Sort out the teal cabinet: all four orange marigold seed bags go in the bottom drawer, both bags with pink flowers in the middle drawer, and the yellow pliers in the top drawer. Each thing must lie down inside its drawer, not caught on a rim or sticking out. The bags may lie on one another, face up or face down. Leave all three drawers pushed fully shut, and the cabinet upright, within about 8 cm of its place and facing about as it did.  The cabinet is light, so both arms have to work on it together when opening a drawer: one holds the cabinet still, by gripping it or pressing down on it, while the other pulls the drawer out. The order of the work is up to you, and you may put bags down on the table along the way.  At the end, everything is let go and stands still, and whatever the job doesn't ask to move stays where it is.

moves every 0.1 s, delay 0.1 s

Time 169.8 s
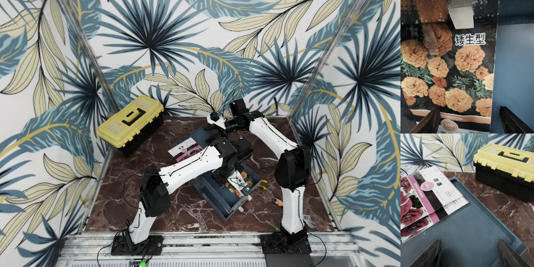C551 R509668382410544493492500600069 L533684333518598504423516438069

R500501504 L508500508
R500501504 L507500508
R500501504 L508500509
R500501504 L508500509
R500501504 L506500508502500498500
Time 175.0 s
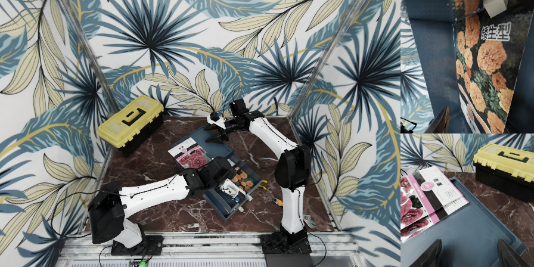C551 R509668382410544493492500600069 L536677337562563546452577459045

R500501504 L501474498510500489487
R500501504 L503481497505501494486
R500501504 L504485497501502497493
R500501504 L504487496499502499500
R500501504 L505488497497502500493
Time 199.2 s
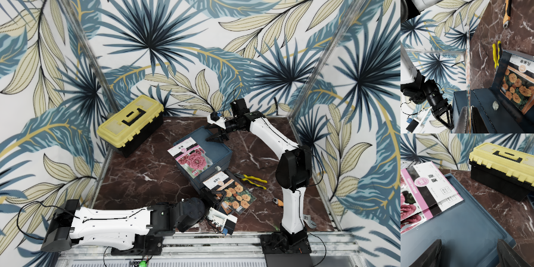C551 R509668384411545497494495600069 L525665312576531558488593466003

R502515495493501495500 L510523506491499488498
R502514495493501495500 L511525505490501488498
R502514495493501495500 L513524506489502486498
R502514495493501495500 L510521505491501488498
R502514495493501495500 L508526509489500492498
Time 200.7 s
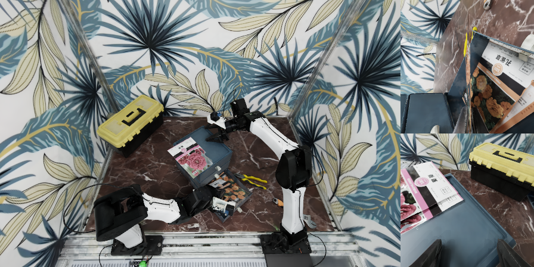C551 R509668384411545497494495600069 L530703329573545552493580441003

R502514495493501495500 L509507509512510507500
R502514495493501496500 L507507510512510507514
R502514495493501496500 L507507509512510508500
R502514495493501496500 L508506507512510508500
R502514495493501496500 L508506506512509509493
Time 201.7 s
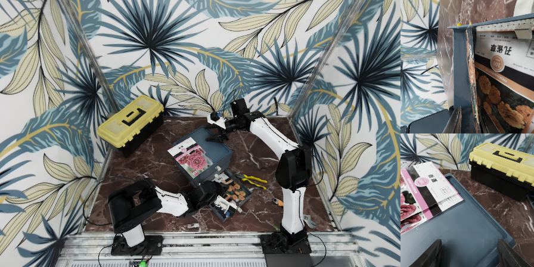C551 R509668384411545497494495600069 L535707334572550549465586464021

R502514495493501496500 L498506498496502517510
R502514495493501496500 L497504496493501517516
R502514495493501496500 L497502494492500516511
R502514495493501496500 L494505494490500516512
R502514495493501496500 L492510493488501517507
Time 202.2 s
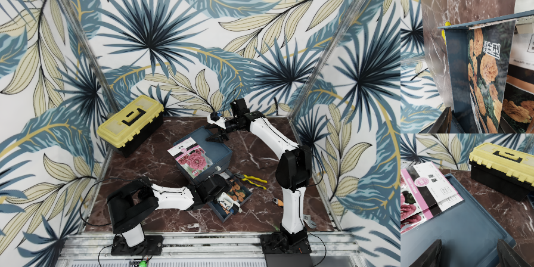C551 R509668384411545497494495600069 L536706336564562546451579462042

R502514495493501496500 L491513493487501516511
R502514495493501496500 L491516493486501516507
R502514495493501496500 L491521491484502517510
R502514495493501496500 L490525491484502517506
R502514495493501496500 L488526491484501517508
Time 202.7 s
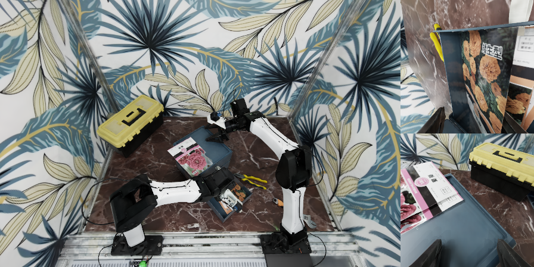C551 R509668384411545497494495600069 L537705335553576537439564454059

R502514495493501496500 L486527489485501516505
R502514495493501496500 L486527488485500516507
R502514495493501496500 L485527489486500515500
R502514495493501496500 L486524490486500514500
R502514495493501496500 L486522490485500514500
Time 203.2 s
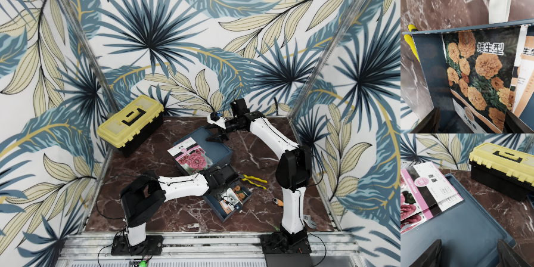C551 R509668384411545497494495600069 L536709334541587527430548448069

R502514495493501496500 L487520490485500514500
R502514495493501496500 L488518490484500514500
R502514495493501496500 L485505488487500512500
R502514495493501496500 L483491486489500509500
R502514495493501496500 L483477485491500509500
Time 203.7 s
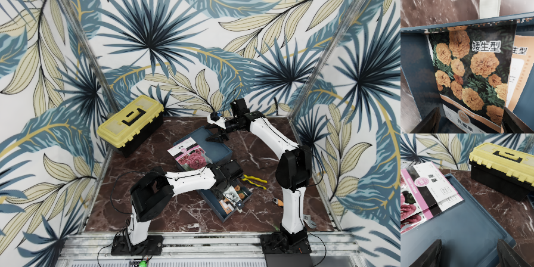C551 R509668384411545497494495600069 L535711334530594517425534444069

R502514495493501496500 L484467485493499509500
R502514495493501496500 L488472488494499507500
R502514495493501496500 L487484488495499506500
R502514495493501496500 L485498489495499506500
R502514495493501496500 L486502490496499505500
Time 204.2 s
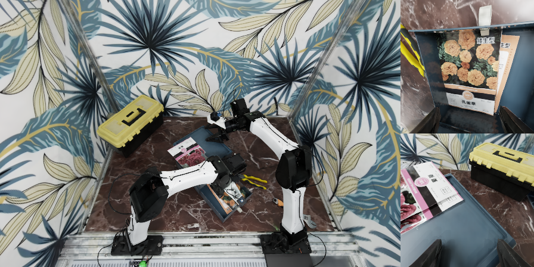C551 R509668384411545497494495600069 L534701333526596514424529442069

R502514495493501496500 L490501492497500504500
R502514495493501496500 L492501493497500503500
R502514495493501496500 L493500494498500502500
R502514495493501496500 L496499495
R502514495493501496500 L498499496
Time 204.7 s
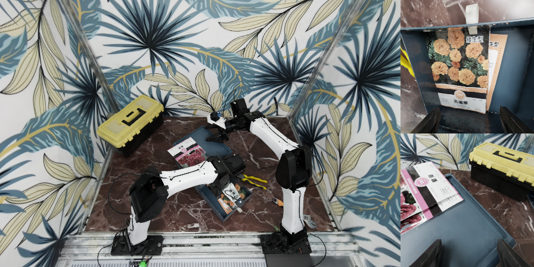C551 R509668384411545497494495600069 L531702331521597511423524441069

R502514495493501496500 L499501497
R502514495493501496500 L499503498
R502514495493501496500 L499504499
R502514495493501496500 L500503499
R502514495493501496500 L500502499
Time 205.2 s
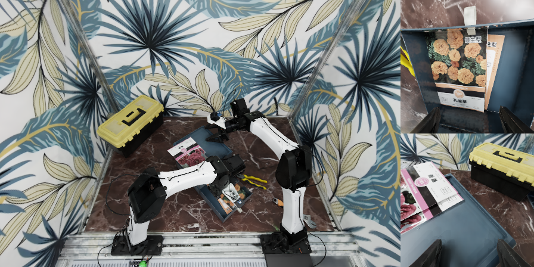C551 R509668384411545497494495600069 L530701331521597511423524441069

R502514495493501496500
R502514495493501496500
R502514495493501496500
R502514495493501496500
R502517495493501496500 L505499490506499500488
R502519495493501496500 L508497480512498500488
R502519495493501496500 L512493469519496500475
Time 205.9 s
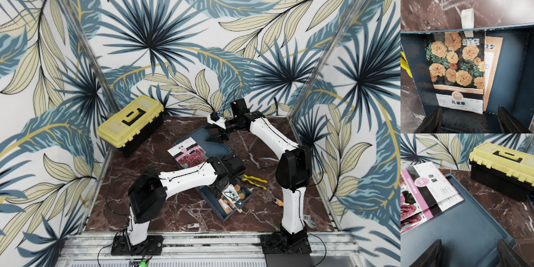C551 R509668384411545497494495600069 L531703328521597512423523441061

R502519495493501496500 L515487469525494498481
R502519496493501495500 L511486487521492496490
R502519496493501495500 L510486491522490496482
R502519496493501495500 L510487491525489496482
R502519496493501495500 L513488486528488495478
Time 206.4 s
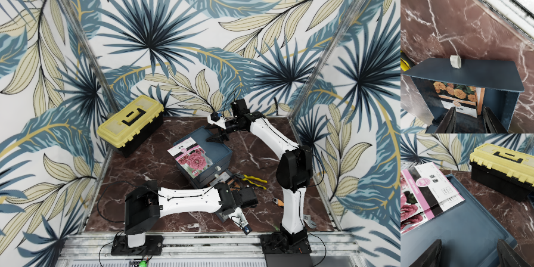C551 R509668383411545497494495600069 L535701313521593531422535448027

R502519496493501495500 L516491480529489494487
R502519496493501495500 L516499493529485492491
R502519496493501495500 L516508504529483491500
R502519497493501495500 L517515513528481490494
R502519496493501495500 L519515517527481487500
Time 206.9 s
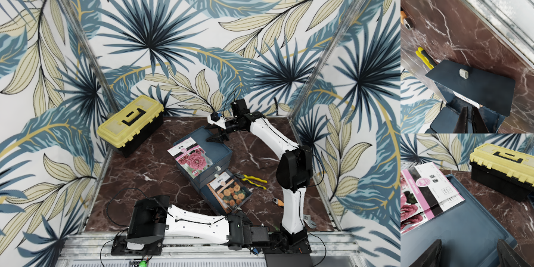C551 R509668383411545497494495600069 L541700301523580555427552455003

R502519496493501495500 L520515520527482484500
R502519496493501495500 L523514519526483482500
R502519496493501495500 L515509525522486484500
R502519496493501495500 L505505530519488486500
R502519496493501495500 L495497534514492489500
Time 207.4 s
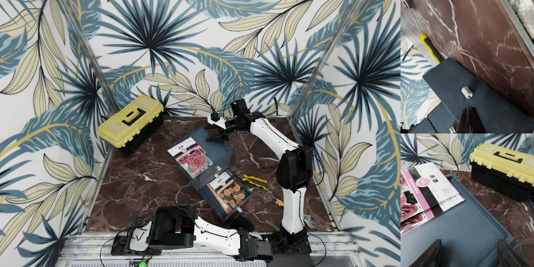C551 R509668383411545497494495600069 L546711306519560578443572459000

R502519496493501495500 L486496538511494492500
R502519496493501495500 L481491543508496495500
R502519496493501495500 L481482544508497494500
R502519496493501495500 L488479537507498494500
R502519496493501495500 L488482536506499495500
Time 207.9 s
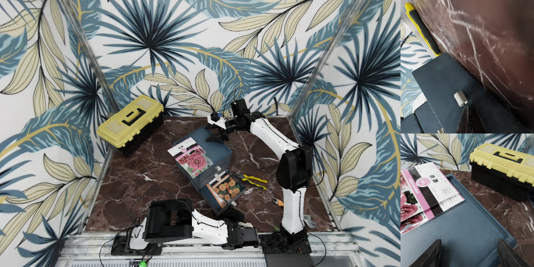C551 R509668383411545497494495600069 L539715316518554582448576461000

R502519496493501495500 L486486536505499496500
R502519496493501495500 L486488532505499497500
R502519496493501495500 L484488535504499498500
R502519496493501495500 L484488536504500498500
R502519496493501495500 L486488532504500497500
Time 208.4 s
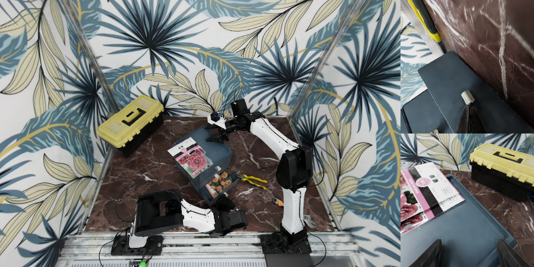C551 R509668383411545497494495600069 L530713329518553583450578461000

R502519496493501495500 L484488535504500497500
R502519496493501495500 L484488536504500497500
R502519496493501495500 L488488530504500497500
R502519496493501495500 L491488527505500497500
R502519496493501495500 L494488522505501497500
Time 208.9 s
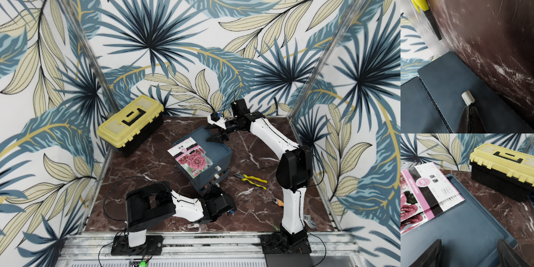C551 R509668383411545497494495600069 L522713340517553583450577460000

R502519496493501495500 L492488523504500497500
R502519497493501495500 L490488524504499497500
R502519496493501495500 L494488519505499498500
R502519497493501495500 L494488519506496498500
R502519497493501495500 L494488519506495498500
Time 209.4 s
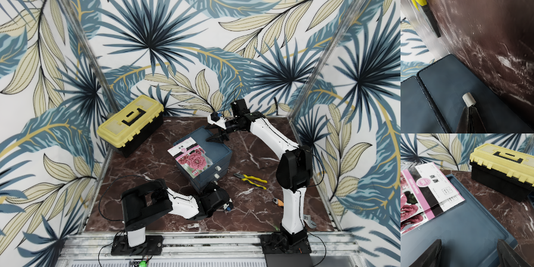C551 R509668383411545497494495600069 L520714343522554581449577462000

R502519497493501495500 L494488519506494497500
R502519496493501495500 L501487507506494497514
R502519497493501495500 L508487495506494497511
R502519497493501495500 L515477487506493497517
R502519497493501495500 L520469482505494497507
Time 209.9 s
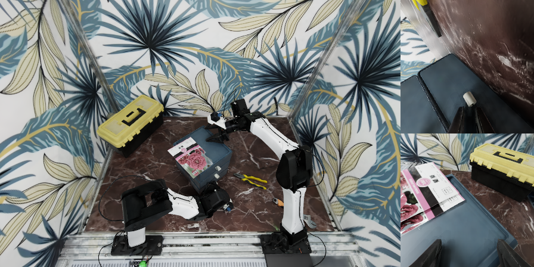C551 R509668383411545497494495600069 L521713342522554582449577463013

R502519497493501495500 L520460483504494497511
R502519497493501495500 L513455488504493498507
R502519497493501495500 L504464495504492499500
R502519497493501495500 L501462498504493500508
R502519496493501495500 L498460500504494501508
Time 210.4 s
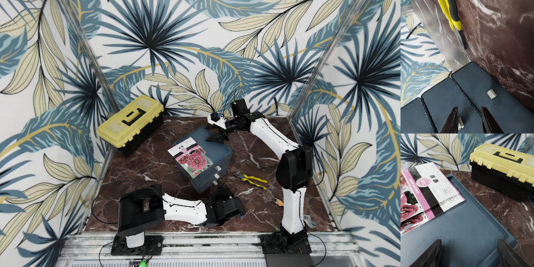C551 R509668383411545497494495600069 L530701334523552582451579463026

R502519497493501495500 L499461500504495501505
R502519497493501495500 L498453504505495499509
R502519497493501495500 L495454507504495499509
R502519497493501495500 L493456509504495500505
R502519497493501495500 L493458510504496499500
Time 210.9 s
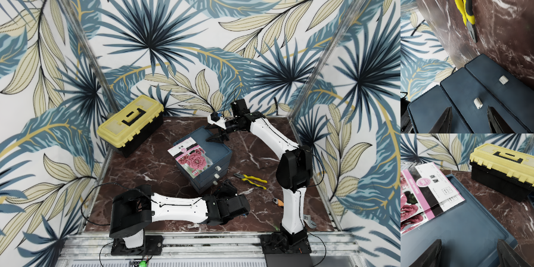C551 R509668383411545497494495600069 L531689332521553582450578463040

R502519496493501495500 L494468508504496499500
R502519497493501495500 L494473508504496500505
R502519497493501495500 L496475509504496500505
R502519497494501495500 L496474510504496499500
R502519496493501495500 L497473510504496498500
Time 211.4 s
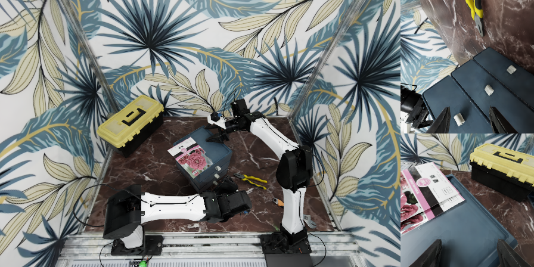C551 R509668383411545497494495600069 L530683332521553582449578463045

R502519496493501495500 L496473510505496498500
R502519497493501495500 L497474510505497498500
R502519497493501495500 L497474510505497498500
R502519497493501495500 L497475510504497498500
R502519497493501495500 L498477509504497498500
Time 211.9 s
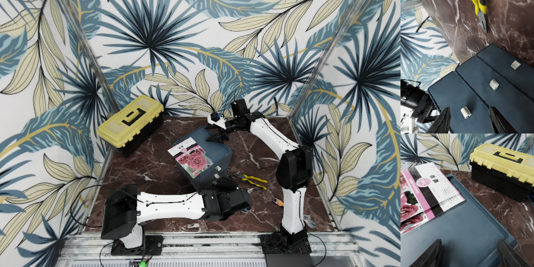C551 R509668383411545497494495600069 L529679333520553582449578463045

R502519496493501495500 L499480508504497498500
R502519497493501495500 L499483508504497498500
R502519497493501495500 L499484508504497498500
R502519496493501495500 L499483508504497497500
R502519497493501495500 L500483508504497497500
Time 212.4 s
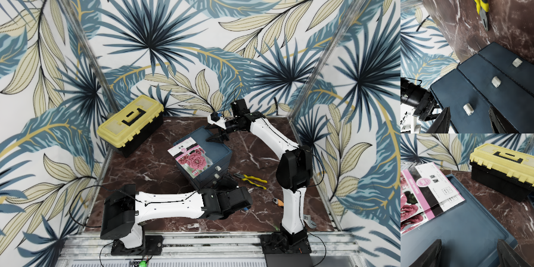C551 R509668383411545497494495600069 L529677333520553582449578462045

R502519497493501495500 L499485507504497498500
R502519496493501495500 L499489505504498499500
R502519496493501495500 L498494503503498500500
R502519497493501495500 L499498502
R502519497493501495500
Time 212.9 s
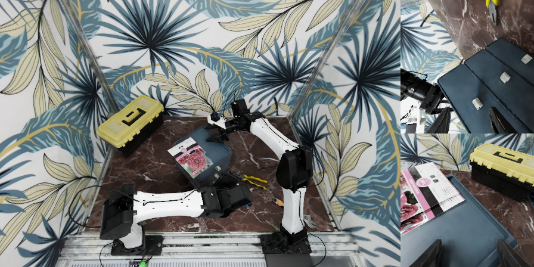C551 R509668383411545497494495600069 L529673335519550585451580464045

R502519497493501495500
R502519497493501495500
R502519497493501495500
R502519496493501495500 L497506507
R502519497493501495500 L494511513499499499500
R502519497493501495500 L493514514
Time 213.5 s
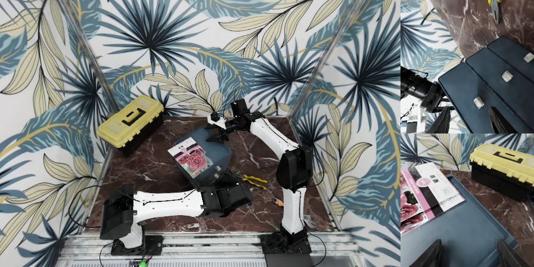C551 R509668383411545497494495600069 L528673337518548586452580464045

R502519497493501495500 L493517511498500500496
R502519497493501495500 L495515507498502500500
R502519497493501495500 L496514506498503500500
R502519497493501495500 L496513505498503500500
R502519497493501495500 L499511502498503500500
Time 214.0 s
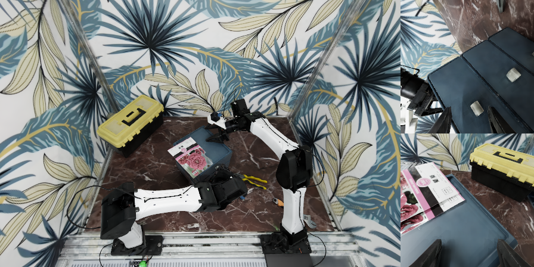C551 R509668383411545497494495600069 L525676343515548587454581463042

R502519497493501495500 L499510502498503500500
R502519497493501495500 L498510502497503500500
R502519497493501495500 L496512503497503500500
R502519497493501495500 L496512502497503500500
R502519497493501495500 L498511499497503500500
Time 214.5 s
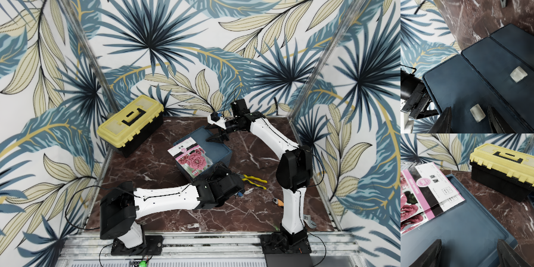C551 R509668383411545497494495600069 L523677345515548587454581463042

R502519497493501495500 L500509497497503500500
R502519497493501495500 L500509497498502501460
R502519497493501495500 L500509497498502501460
R502519497494501495500 L500506498499502500481
R502520498494501495500 L501503499499501499486
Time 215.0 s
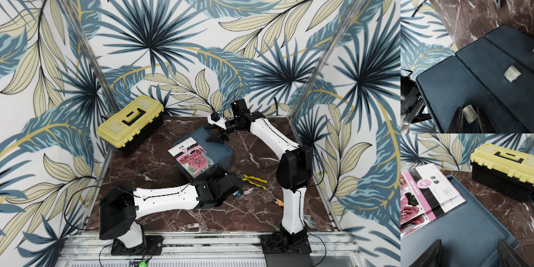C551 R509668383410544496494496600069 L523678345516549586453580463015

R502519498494501495500 L501503499499501499486
R501520498494501495500 L500503499499501499486
R501519498494501495500 L500503499
R501519498494501495500 L500503499
R501519498494501495500 L500503499
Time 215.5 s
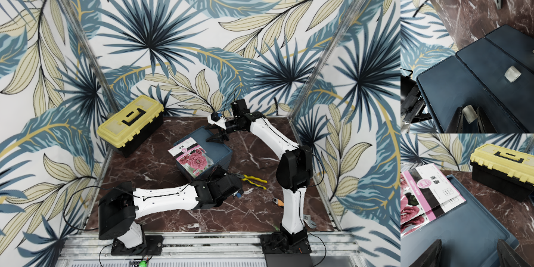C551 R509668383410544496494496600069 L523678345516549586453580463015

R501519498494501495500 L500503499
R501519498494501495500 L500503499
R501519498495501495500 L500503499
R501520498494501495500 L500503499
R501519498494501495500 L500502499
R501519498494501495500 L500502499
R501519498494501495500 L500502499
R501520498494501495500 L500502499
R501519498494501495500 L500502500
R501520498494501495500 L500502500
R501519498494501495500 L507502487
R501519498494501495500 L514502475500501501490
R501519498495501495500 L520502464500502501490
R501519499495502495500 L524502458
R501519500495502495500 L516502471
